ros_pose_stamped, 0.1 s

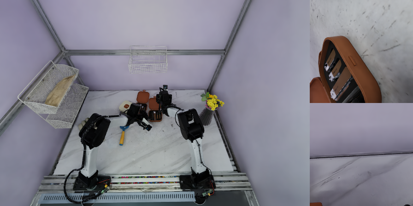R 594 -134 103, 91 0 -40, -2 -100 -4, 67. L 422 -21 28, 35 -68 -65, -38 53 -76, 0. Camera -119 -56 883, 63 -1 -78, -1 -100 0
right_pose: {position: {x: 0.5945, y: -0.1337, z: 0.1029}, orientation: {x: -0.838, y: 0.020, z: -0.546, w: 0.013}}
right_gripper: {position: 0.0674}
left_pose: {position: {x: 0.4223, y: -0.0211, z: 0.0283}, orientation: {x: -0.258, y: 0.870, z: -0.412, w: 0.081}}
left_gripper: {position: 0.0000}

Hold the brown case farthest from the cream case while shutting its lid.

right_pose: {position: {x: 0.5729, y: -0.1168, z: 0.0938}, orientation: {x: -0.882, y: -0.065, z: -0.460, w: 0.080}}
right_gripper: {position: 0.0684}
left_pose: {position: {x: 0.4172, y: -0.0185, z: 0.0235}, orientation: {x: -0.263, y: 0.874, z: -0.403, w: 0.071}}
